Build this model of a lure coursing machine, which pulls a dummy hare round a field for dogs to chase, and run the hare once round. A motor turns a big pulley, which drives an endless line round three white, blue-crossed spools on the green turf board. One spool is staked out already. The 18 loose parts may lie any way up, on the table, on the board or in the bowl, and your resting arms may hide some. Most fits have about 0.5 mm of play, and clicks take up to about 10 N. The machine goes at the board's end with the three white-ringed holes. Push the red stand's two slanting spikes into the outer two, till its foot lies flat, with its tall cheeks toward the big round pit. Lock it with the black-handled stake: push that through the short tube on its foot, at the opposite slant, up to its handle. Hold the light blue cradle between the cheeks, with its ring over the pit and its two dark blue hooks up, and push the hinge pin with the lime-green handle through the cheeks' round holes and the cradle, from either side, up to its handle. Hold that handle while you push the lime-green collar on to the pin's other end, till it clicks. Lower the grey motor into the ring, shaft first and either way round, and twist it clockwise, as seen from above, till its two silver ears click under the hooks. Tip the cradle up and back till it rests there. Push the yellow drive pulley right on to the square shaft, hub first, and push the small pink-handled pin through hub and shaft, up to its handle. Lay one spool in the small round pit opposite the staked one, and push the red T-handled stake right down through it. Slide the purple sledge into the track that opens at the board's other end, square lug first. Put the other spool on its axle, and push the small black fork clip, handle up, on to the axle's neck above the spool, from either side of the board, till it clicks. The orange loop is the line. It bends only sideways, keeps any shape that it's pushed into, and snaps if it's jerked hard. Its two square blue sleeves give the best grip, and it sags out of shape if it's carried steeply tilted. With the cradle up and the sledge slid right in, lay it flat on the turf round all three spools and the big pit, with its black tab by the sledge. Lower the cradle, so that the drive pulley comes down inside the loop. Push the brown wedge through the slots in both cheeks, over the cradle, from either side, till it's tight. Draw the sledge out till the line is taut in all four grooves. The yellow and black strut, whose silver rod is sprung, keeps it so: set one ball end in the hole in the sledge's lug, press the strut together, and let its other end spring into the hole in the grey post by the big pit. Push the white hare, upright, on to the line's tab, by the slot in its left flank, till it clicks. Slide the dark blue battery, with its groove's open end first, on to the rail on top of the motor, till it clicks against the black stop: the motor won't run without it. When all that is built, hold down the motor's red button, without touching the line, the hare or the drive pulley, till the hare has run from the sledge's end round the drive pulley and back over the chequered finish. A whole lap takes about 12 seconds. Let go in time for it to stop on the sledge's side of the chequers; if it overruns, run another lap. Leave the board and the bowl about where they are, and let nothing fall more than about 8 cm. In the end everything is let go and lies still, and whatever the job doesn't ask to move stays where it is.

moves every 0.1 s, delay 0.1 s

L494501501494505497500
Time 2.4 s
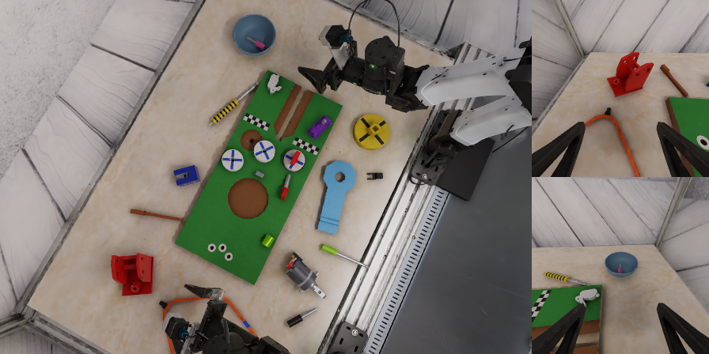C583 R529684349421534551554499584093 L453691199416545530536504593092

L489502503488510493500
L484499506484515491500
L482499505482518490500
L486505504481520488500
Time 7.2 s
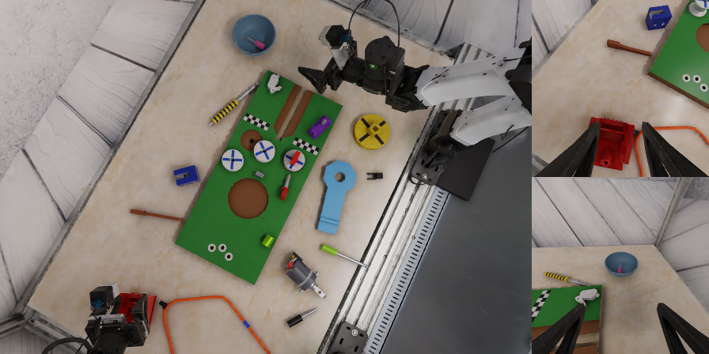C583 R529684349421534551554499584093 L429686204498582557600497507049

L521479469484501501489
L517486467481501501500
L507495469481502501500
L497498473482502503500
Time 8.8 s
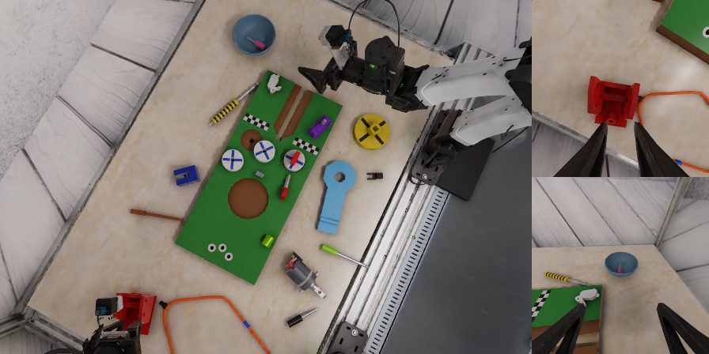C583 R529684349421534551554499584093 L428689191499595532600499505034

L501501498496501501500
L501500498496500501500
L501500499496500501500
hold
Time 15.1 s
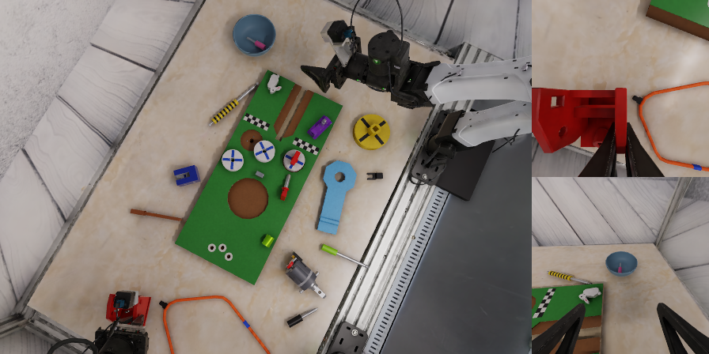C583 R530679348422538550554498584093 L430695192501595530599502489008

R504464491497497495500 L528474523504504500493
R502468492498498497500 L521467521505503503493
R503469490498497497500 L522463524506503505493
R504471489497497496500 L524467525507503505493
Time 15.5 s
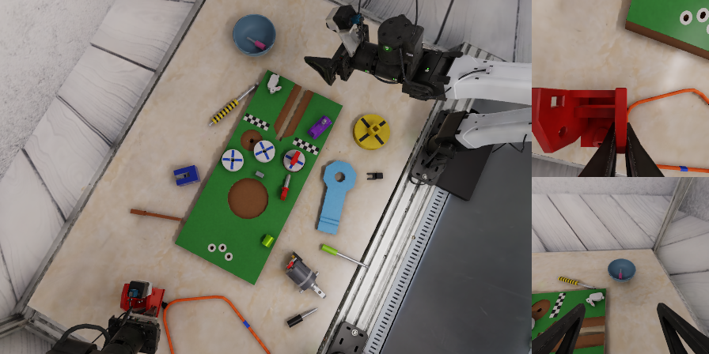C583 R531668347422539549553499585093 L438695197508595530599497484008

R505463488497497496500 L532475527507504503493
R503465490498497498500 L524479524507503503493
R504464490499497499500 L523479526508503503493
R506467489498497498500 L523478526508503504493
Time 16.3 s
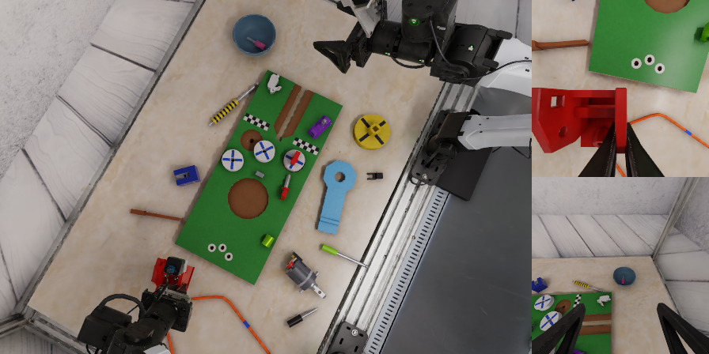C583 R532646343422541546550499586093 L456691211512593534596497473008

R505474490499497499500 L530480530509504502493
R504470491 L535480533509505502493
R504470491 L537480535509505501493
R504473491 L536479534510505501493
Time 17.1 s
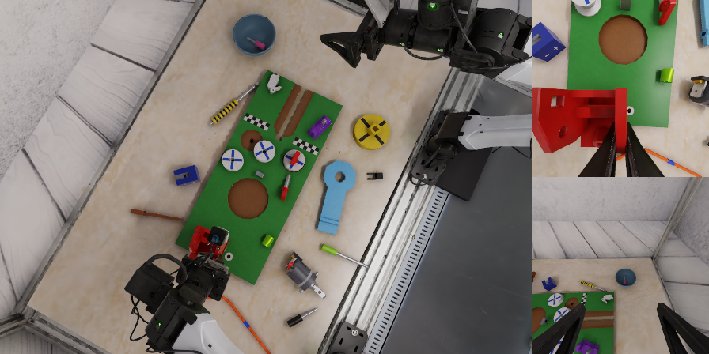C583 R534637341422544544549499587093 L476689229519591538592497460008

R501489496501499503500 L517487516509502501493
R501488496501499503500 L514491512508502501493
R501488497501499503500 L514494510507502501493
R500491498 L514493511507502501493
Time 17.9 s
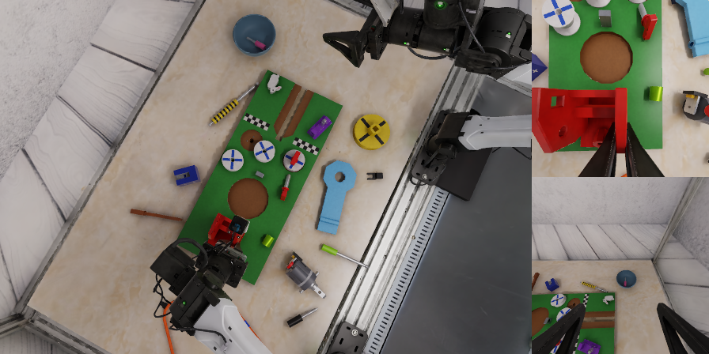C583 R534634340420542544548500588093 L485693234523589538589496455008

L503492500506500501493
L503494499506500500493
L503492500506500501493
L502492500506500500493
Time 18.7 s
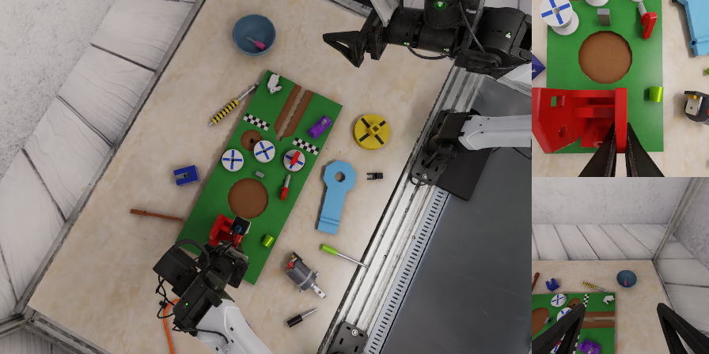C583 R534634340420542543548500588093 L485694234523589540589497455008

L502492501505500500493
L501492502504500500493
L501493502
L500495501
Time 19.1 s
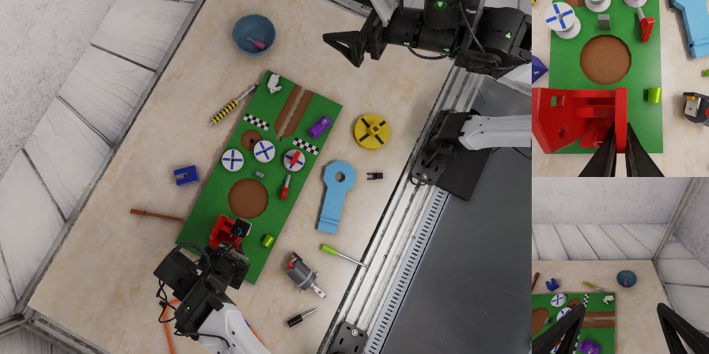C583 R534634340420542543548500588093 L486693234523588543589499455008

L499497500
hold
hold
hold
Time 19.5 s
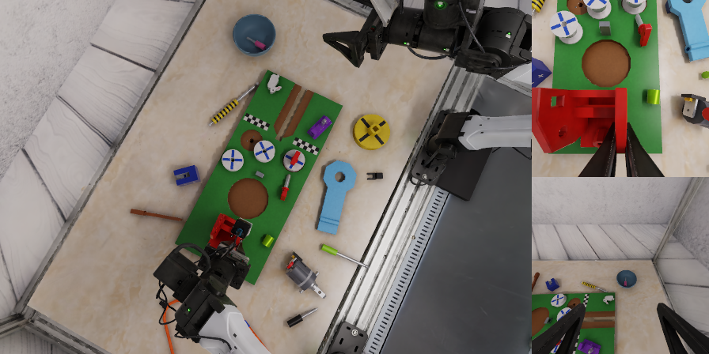C583 R534634340420542543548500588093 L486692234523587544589499455008

hold
L498503498
L496505496501499500493
L497505496
L498504498
L499501501
L500500502
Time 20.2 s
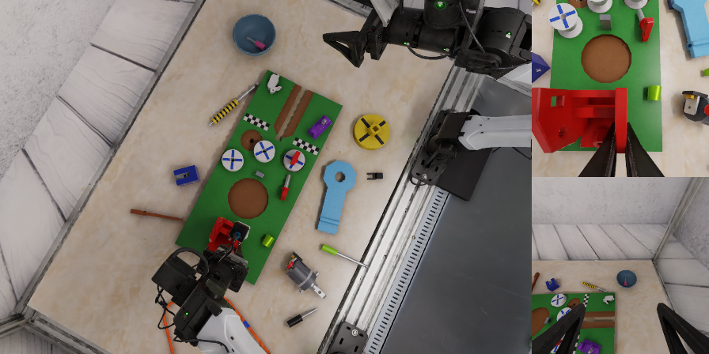C583 R534634340420542543548500588093 L485693232523587544590499456008

L500501502
L500501502
L500500502
L501501502
hold
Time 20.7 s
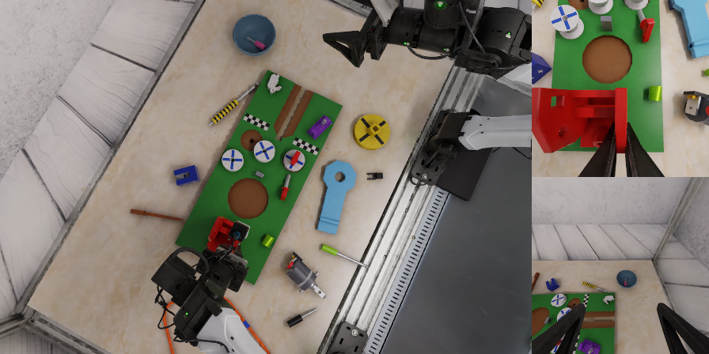C583 R534634340420542543548500588093 L485693233523587545590499456008

hold
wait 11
L500502499
L499504498
L498505498
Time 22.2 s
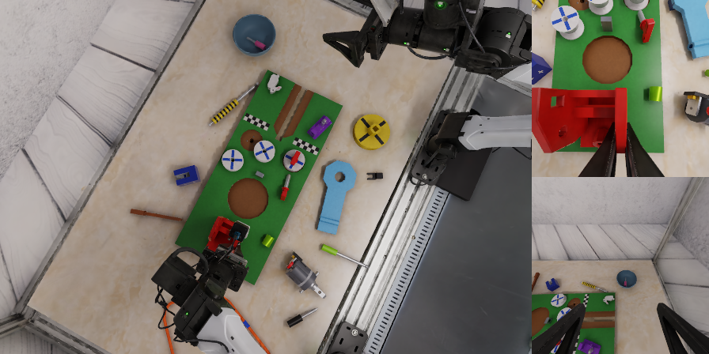C583 R534634340420542543548500588093 L485693233523586545590500456008

L498506498
L498506497
L498507496
L498506496
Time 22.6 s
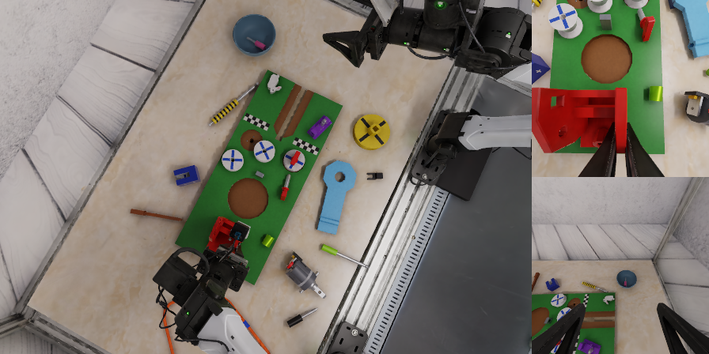C583 R534634340420542543548500588093 L485694232522586545590500456008

L499505497
L499504498
L499504498
L499504498
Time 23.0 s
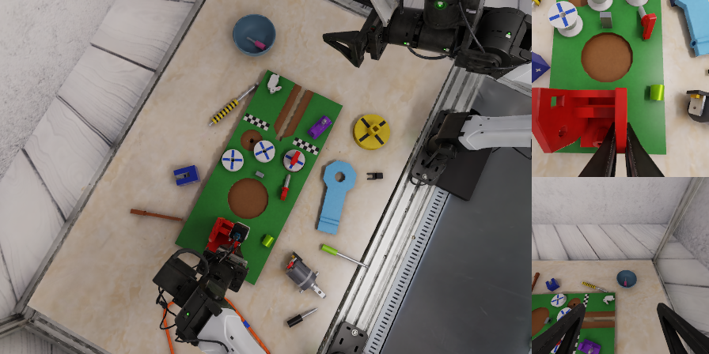C583 R534634340420542543548500588093 L485695232522586545590500456008

L499504498
L499504498
L499503498
L500503499
L500502499
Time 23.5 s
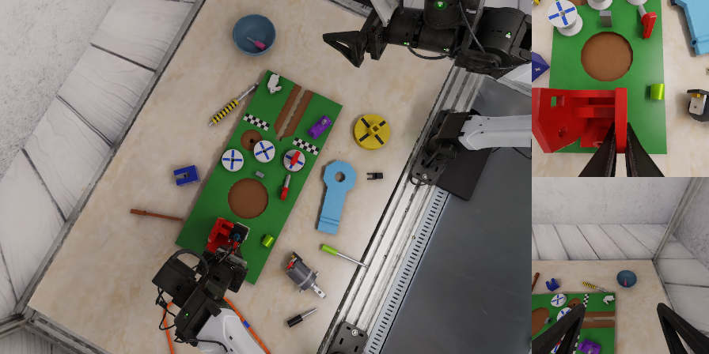C583 R534634340420542543548500588093 L485695232522586545590500456008

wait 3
L499502499
L498505498
L498508495
L498510493498500500493
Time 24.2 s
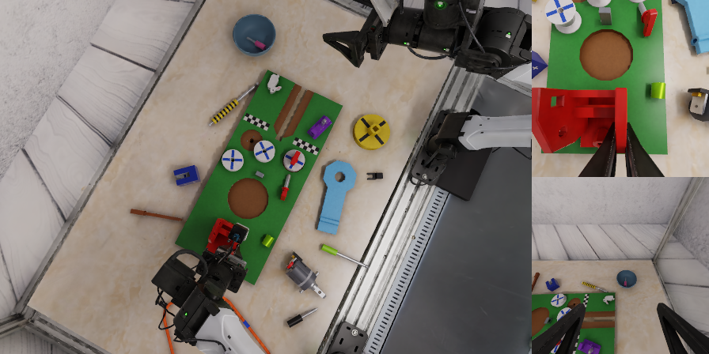C583 R534634340420542543548500588093 L485696231523586545590499456008

L499513489495499500493
L499514486492498500493
L500516483490498499493
L500517482489497499493
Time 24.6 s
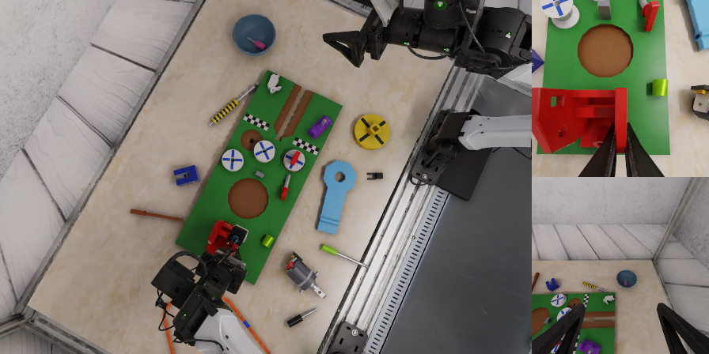C583 R534634340420542543548500588093 L484697231523586545589499455008

L501519480488497499493
L501521478487497498493
L501523475486497498493
L502525473485496498493
L502526471484496497493
L503528470483496497493
L503528470483496497493
L503528470483496497493
L503528470483496497493
L503527470483496497493
L503527470483496497493
L503527470483496497493
L503528470483496497493
L503528470483496497493
L502520479488497497493
L502513487493498498493
L501506493496499499493
L500501498499500500493
L499501498499500500514
L499501498499499500513
L499502498499499500511
L499502498
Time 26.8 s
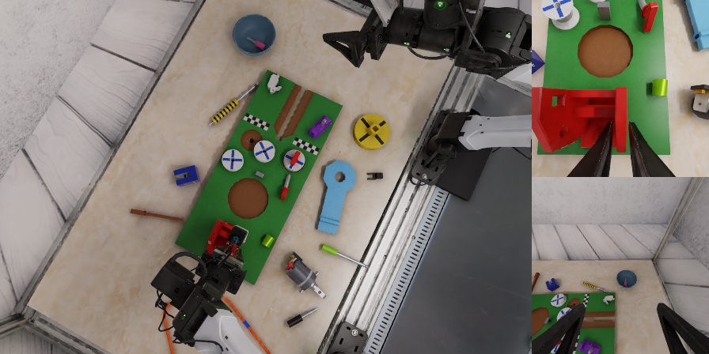C583 R534634340420542543548500588093 L484697231523586546589500455020

L500502497
L500502497
L500502497
L500502497
L500502497
L500502497
L500502497
L501502497
L501502498
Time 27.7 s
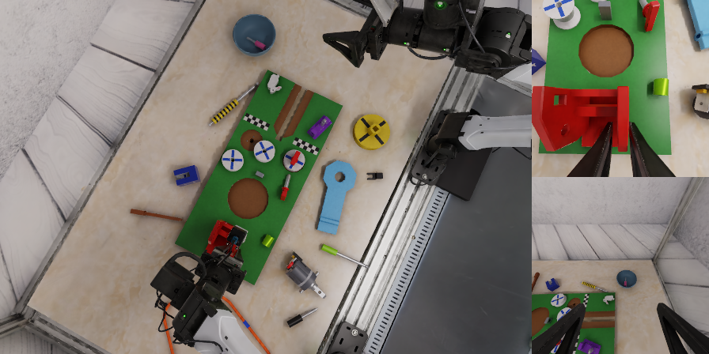C583 R534635340420542543548500588093 L484697230523586545589500455020

L501501498
hold
hold
hold
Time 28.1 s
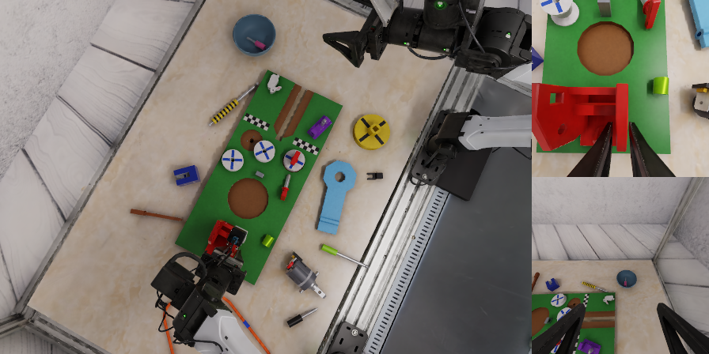C583 R534635340420542543548500588093 L484698230523587545590499456020

hold
R499500499 L500489493499500499500
R499500498500498500500 L500478486498500498500
R499500498 L498468480498497497500
R499500498 L496460479498494498500
R499500498 L506463476497489497500
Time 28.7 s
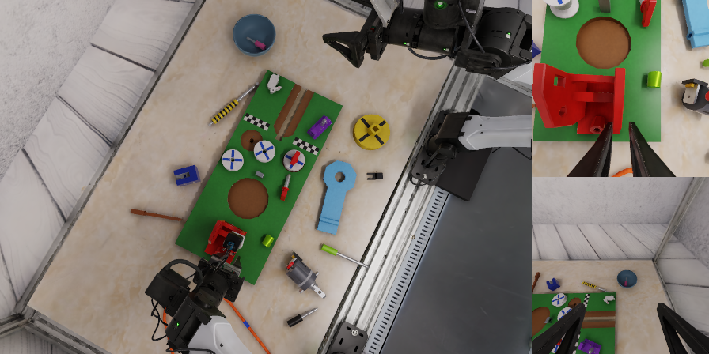C583 R534635340420542543547500588093 L484696226525587543591494458020

R499500498 L515467475495486495500
L522475474493482492500
L526484473491479489500
L526490473490477488500
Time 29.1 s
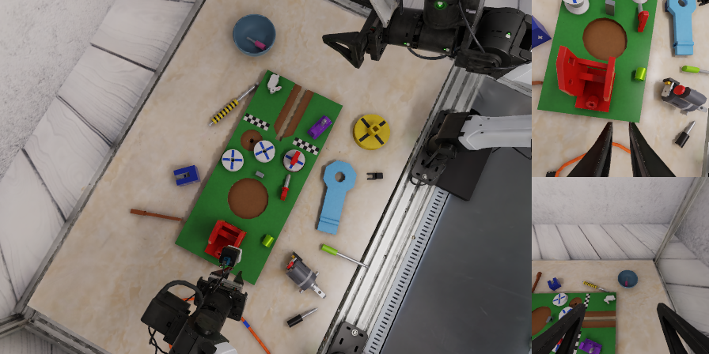C583 R534635340420542542547500588093 L487686218523588542596487473020

L524491474490477488500
L522490476490476489500
L520490477491476490500
L520492478490476490500
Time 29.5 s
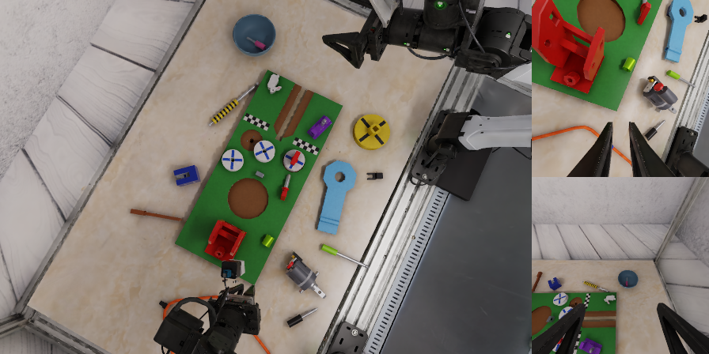C583 R534635339419542542546500589093 L494684210525589538596474497020

L520493478490476490500
L519494479490476490500
L519494479490476490500
L518494480490476490500
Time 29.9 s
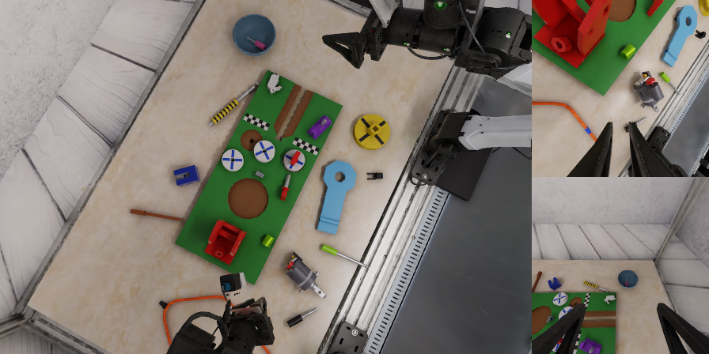C583 R534635339419542542546500589093 L500683203526590536591465523020

L517495481490476490500
L516496482489475490500
L516497482489475490500
L515497483489475490505
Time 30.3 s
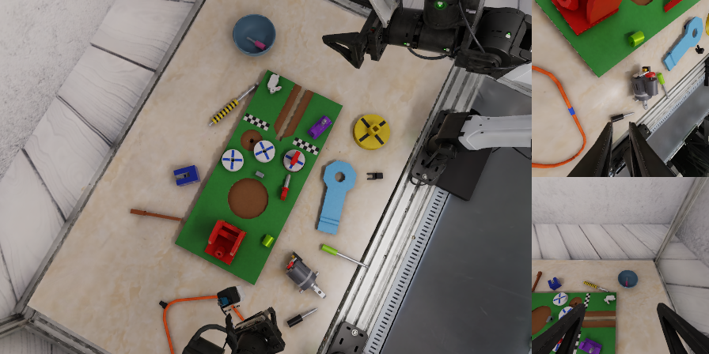C583 R534635339419542542546500589093 L504683198527590533578459548020

L515498483489475491505
L514499484489476491500
L513499484489476491500
L511500485489476491500
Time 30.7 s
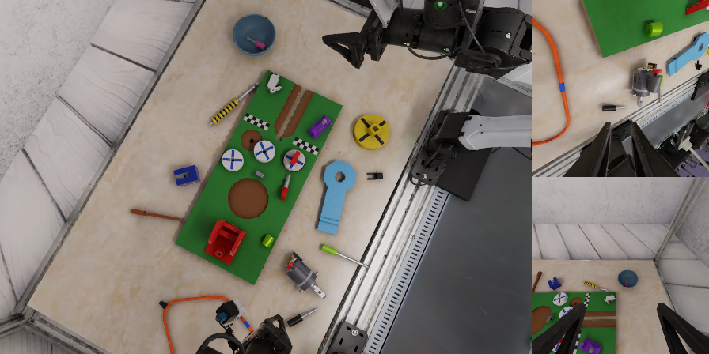C583 R534635339419542542546500589093 L508683193529591530559458569024

L511501485489475491500
L510501486488475491500
L510502487488475492500
L508502488488476492500
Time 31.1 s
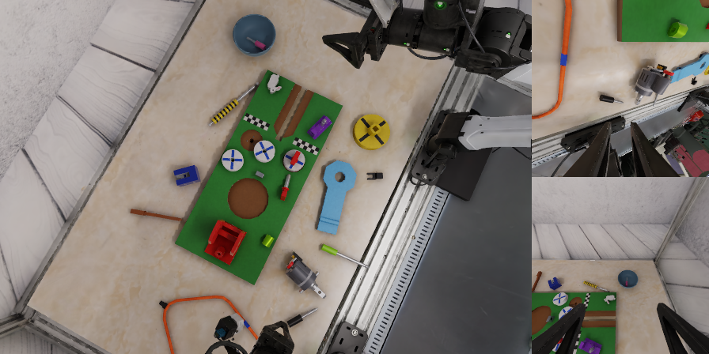C583 R534635339419542542546500589093 L511684189530591528539461583024

L508503488488476492500
L506503488488475492505
L506504488488475492505
L505505489487475492500
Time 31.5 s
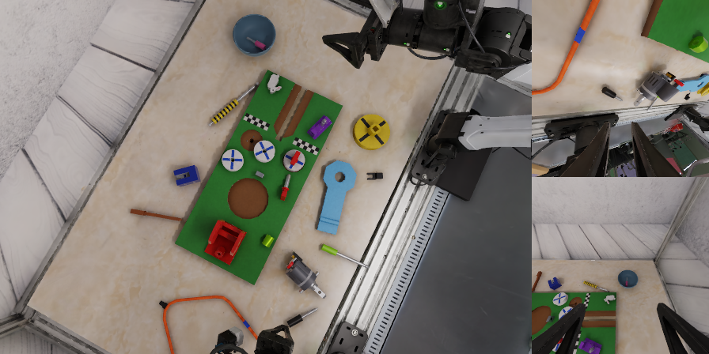C583 R534635339419542542546500589093 L513685186532591526512470595028

L504506490487476492500
L502507490487476492500
L501508490487475492500
L497511491487475493500
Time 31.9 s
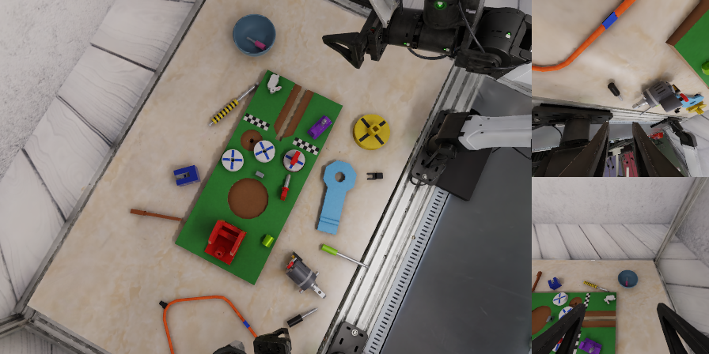C583 R534635339419542542546500589093 L514687184533591523486480597029

L494512493487475494500
L494517495489479495500
L496519497491484496500
L498519498493488497500
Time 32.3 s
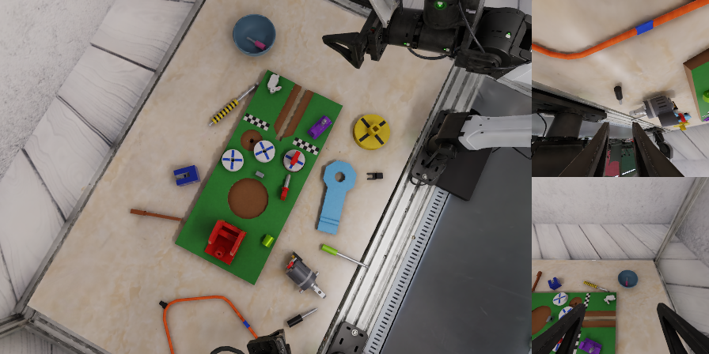C583 R534635339419542542546500589093 L513691182535591521463492593029

L497514499494491499500
L499511500496495500500
L501509500497497500500
L503509500497499499500
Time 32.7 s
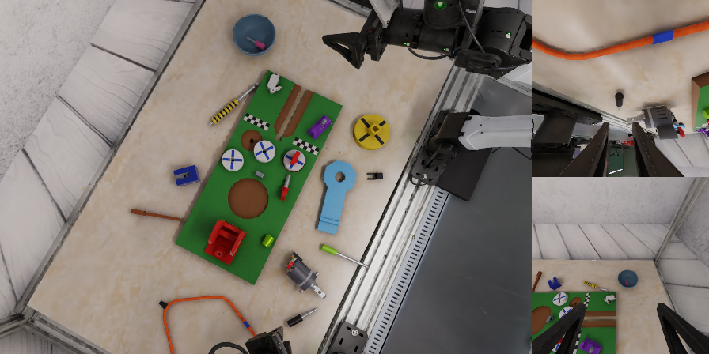C583 R534635339419542542546500589093 L513695182535591521454497589029

L504509499
L504509500
L504508500498501499500
L502505500
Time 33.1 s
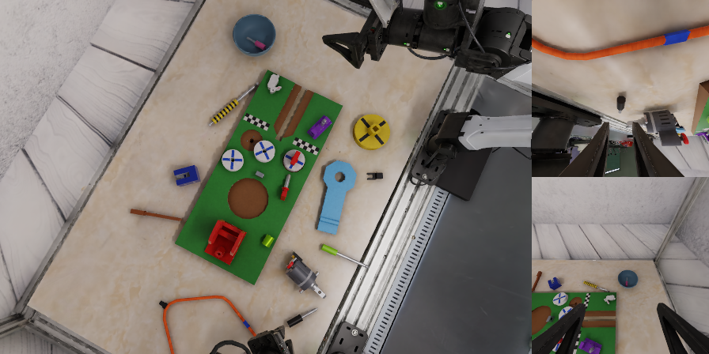C583 R534635339419542542546500589093 L514698182536591521453499588029

L501503500
L501502500
L502502500
L502501500
